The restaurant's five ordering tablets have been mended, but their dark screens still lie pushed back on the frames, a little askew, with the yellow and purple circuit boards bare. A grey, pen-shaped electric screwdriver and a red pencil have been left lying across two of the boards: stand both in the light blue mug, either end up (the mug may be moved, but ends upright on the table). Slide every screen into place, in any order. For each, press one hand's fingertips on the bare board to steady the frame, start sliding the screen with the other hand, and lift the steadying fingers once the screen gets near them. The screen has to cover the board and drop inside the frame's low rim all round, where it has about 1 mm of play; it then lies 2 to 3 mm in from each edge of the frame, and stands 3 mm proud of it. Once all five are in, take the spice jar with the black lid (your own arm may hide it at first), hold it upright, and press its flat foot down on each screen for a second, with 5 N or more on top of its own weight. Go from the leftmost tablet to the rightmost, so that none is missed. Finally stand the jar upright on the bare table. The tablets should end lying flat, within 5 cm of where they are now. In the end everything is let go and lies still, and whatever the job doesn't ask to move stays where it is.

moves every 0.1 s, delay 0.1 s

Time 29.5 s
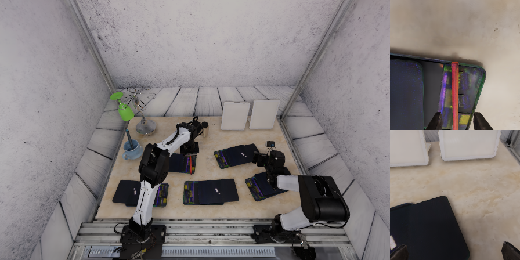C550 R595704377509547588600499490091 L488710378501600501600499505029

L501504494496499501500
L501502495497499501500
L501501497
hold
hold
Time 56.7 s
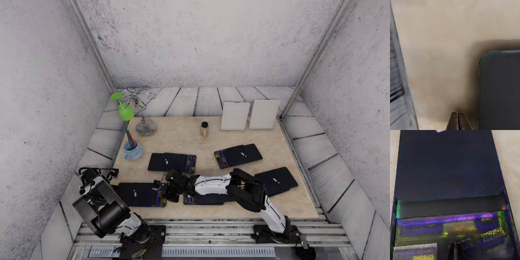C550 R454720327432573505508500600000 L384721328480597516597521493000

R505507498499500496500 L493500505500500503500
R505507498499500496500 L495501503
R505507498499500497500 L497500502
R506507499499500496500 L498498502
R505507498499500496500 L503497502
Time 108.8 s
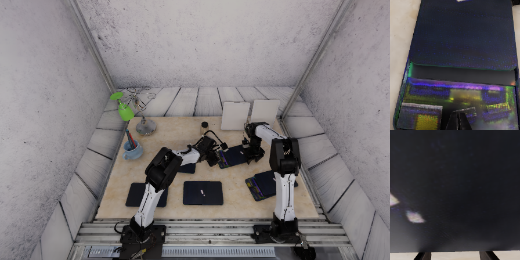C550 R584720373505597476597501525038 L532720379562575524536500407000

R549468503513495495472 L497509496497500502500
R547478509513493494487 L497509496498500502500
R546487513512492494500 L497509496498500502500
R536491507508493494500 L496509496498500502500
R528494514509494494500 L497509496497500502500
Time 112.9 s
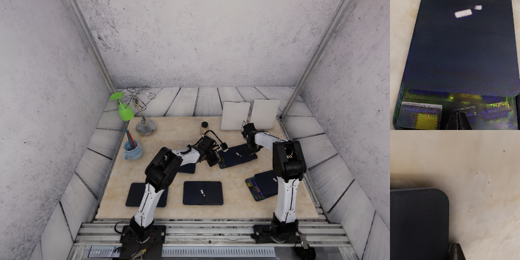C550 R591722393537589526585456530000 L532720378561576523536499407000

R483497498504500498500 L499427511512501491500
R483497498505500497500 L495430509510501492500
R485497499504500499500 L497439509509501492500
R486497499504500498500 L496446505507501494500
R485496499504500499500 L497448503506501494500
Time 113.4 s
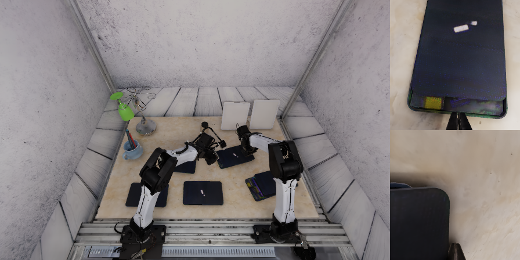C550 R587722392543586529581449530000 L528713377559578522536499407000

R488497500504500500500 L500447504507501493500
R488496500504501501500 L502449506508501493500
R489497500503501502500 L503451508508501492500
R488496501503501503500 L504453509508501492500
R489496500502500503500 L505453511509501491500
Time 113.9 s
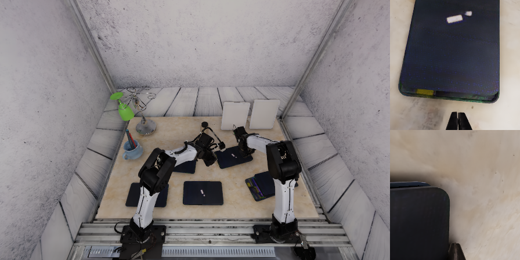C550 R584722391545584530579447529000 L525714374555581518537495407000

R488496500502500503500 L506451513510501491500
R486495500502500503500 L508450514511501490500
R485495499502500503500 L508449515511501490500
R486496500502500503500 L509449516512501489500
R490495502503500503500 L509448516512501489500
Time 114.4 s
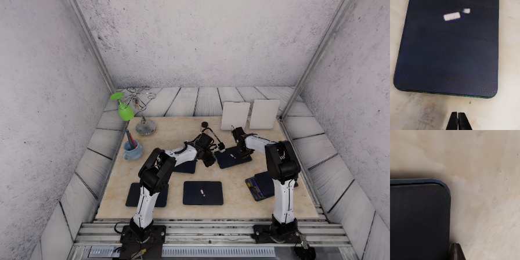C550 R582722390546584529579446529000 L525715373554583516537494407000

R491495503503500503500 L509448516512501489500
R491495503502500503500 L509450515512501489500
R491495503502500503500 L510457512510502491500
R492495503502499503500 L509470508507502493500
R492496503502499503500 L506486504503501497500
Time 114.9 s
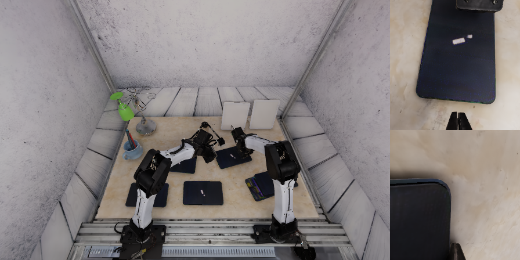C550 R582721390546584529579446528000 L526704377560577523536499407000

R493496503502499503500
R494496503502499503500 L499505498
R496496503502499502500 L499505498
R498497503 L499505498
R499498503 L499505498
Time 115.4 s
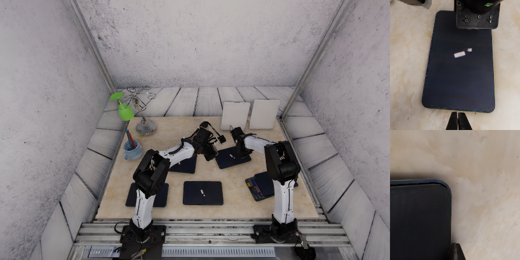C550 R580721390545584530580447528000 L527701377562574524536501407000

R500499503 L499505498
R501499502 L499505498
R501499502 L499504498
R501500502 L499504498
L500504499
L500503499
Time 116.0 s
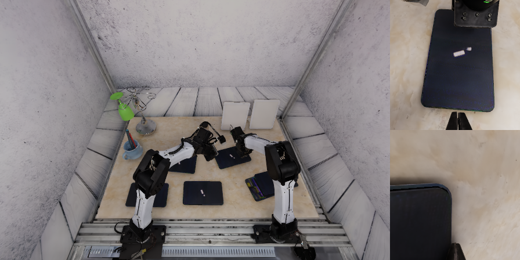C550 R580720391543584532581448528000 L527702377562575524536500407000

L500503499
L500503500
L500503500
L500502500
L499503500
R502500499 L499503500
L499502501
R502500499 L500502500
L500503500
L500502500
R509499500500502498500 L499502501
R516497501501503496500 L499502500
R519493502501503496500 L506500494500501499500
R521489503501503496500 L513498488
R519484501500502499500 L522496480501501498500
R514478500500501502500 L530494472501501497500
R508477499500501503500 L527492475502501496500
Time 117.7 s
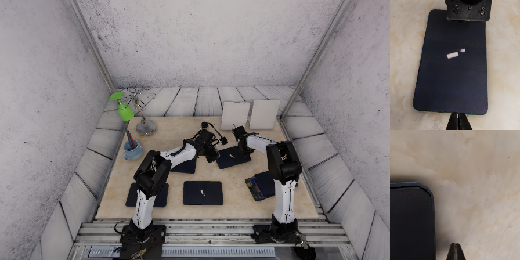C550 R583720391545584531580447527000 L529702375562575523535500406000

R506476492499500508514 L527486477503500495500
R506478485498500511509 L528481479504499494500
R508478478497499513506 L531479477504498493500
R510484469496499515540 L533478475505498492500
R510493463494498516540 L535477472505499492500
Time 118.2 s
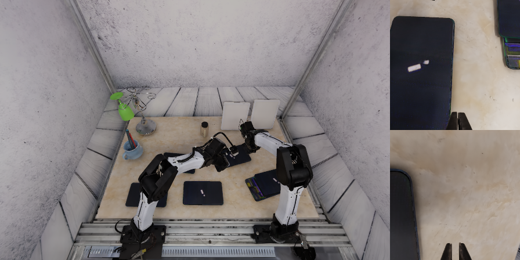C550 R587709389536587533586455526018 L542705361563575520532498405000

R509499460493498517538 L534477474505499492500
R508504460494498518540 L533478477505498491500
R506507460494497519534 L533481478505498491500
R505509461495497519514 L534484477504498492500
R503512468496497518500 L534492477504498493500
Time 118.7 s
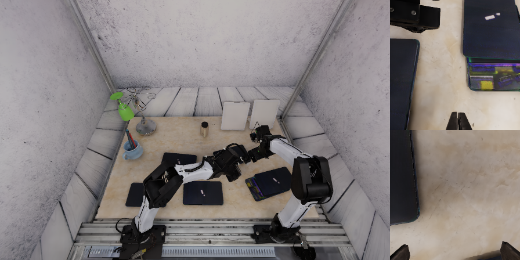C550 R592707374517594528593475527089 L555703347567571520530499405000

R501515473497497517500 L534499477503498493500
R500517476498496517500 L535504479503498493500
R498513484499497513500 L525501490503498494500
R496510492500497510500 L522501494503498493500
R494508499501497508500 L521499497503498493500
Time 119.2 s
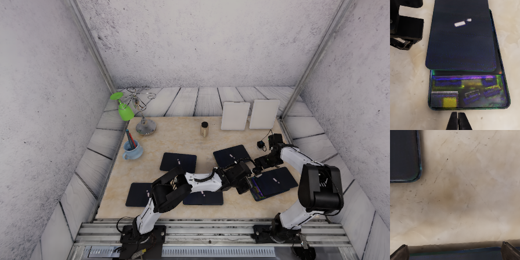C550 R595712363501597524596492528089 L565707335569569519528499404000

R495509499501498508500 L521501498503498493500
R497510496500498507500 L519504497503498494500
R498510496499499506500 L518501496503499494500
R498508497499499505500 L515497499503499493500
R497507497499499504500 L511496502503499493500
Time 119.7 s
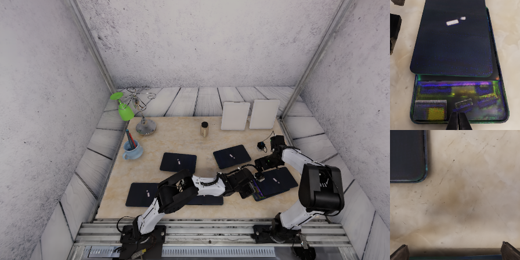C550 R595714363494596526595497530089 L570713332571568521529499404000

R498507497498499503500 L509498503503499494500
R498507496498500503500 L507501503502500495500
R498506496498500503500 L505506502502500497500
R498506496498500503500 L503508501
R499506496498500502500 L502506500
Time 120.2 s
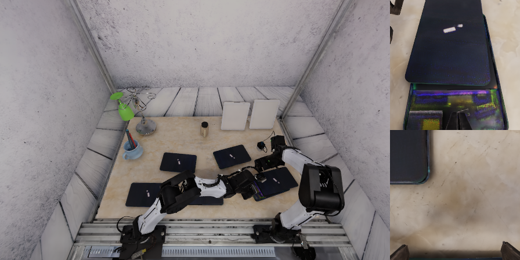C550 R594714363493596527595498531089 L572713332574564522529499404000

R499505497 L502503501
R499505498
R499504499
R500502499
hold
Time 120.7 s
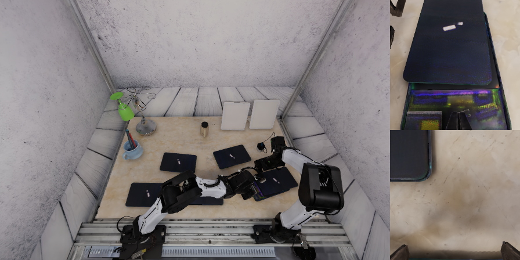C550 R594716362491596525595501530089 L573714332574564522529499404000

hold
hold
hold
hold
hold
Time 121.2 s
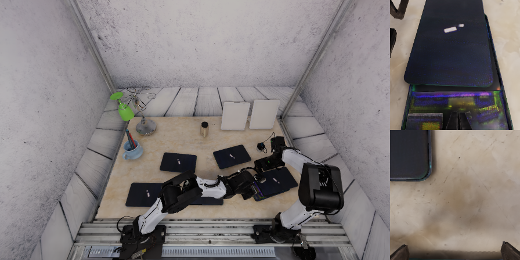C550 R594716362491596525595501530089 L573714332575563522529500404000

hold
R500503500 L499505499
R501507500 L499510499
R501511499 L499514500
R501513499 L500516500
R501512500 L499513500
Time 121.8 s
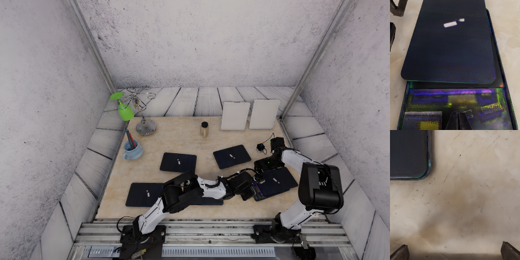C550 R594717362491596525595501531089 L572717332574563522529500404000

R501511502 L499510499500500500500
R502507503 L497508499499500501500
R502504502 L495512498498500503500
R501501502 L495512498498500504500
L495511497498500504500
